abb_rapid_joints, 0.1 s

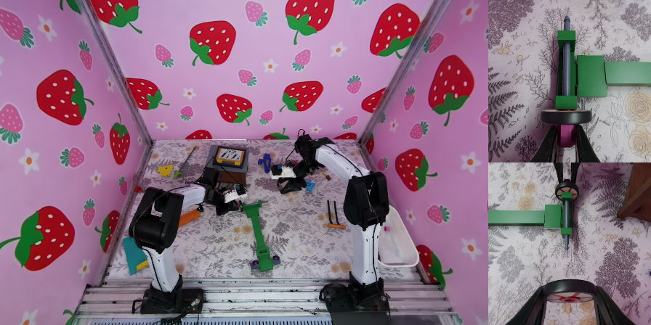R joints 16 123 106 -72 -35 -84, 382 -92 116, -12 57 -81, 98 18 -2, 49. L joints -17 107 58 -19 35 56, 340 100 32, 11 -63 -77, -98 -18 0, 17. Camera -122 61 885, 64 0 -77, -1 -100 -1
T_ROB_R: MoveAbsJ [16.4,123.0,106.3,-71.9,-35.3,-84.3], vmax, fine, tool0;
T_ROB_R: g_MoveTo 48.8;
T_ROB_L: MoveAbsJ [-16.9,106.6,58.3,-18.9,34.8,55.7], vmax, fine, tool0;
T_ROB_L: g_MoveTo 17.4;

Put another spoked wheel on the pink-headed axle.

T_ROB_R: MoveAbsJ [14.4,124.4,98.9,-60.0,-48.4,-87.8], vmax, fine, tool0;
T_ROB_R: g_MoveTo 6.5;
T_ROB_L: MoveAbsJ [-16.6,106.7,58.4,-19.4,34.8,56.1], vmax, fine, tool0;
T_ROB_L: g_MoveTo 3.9;
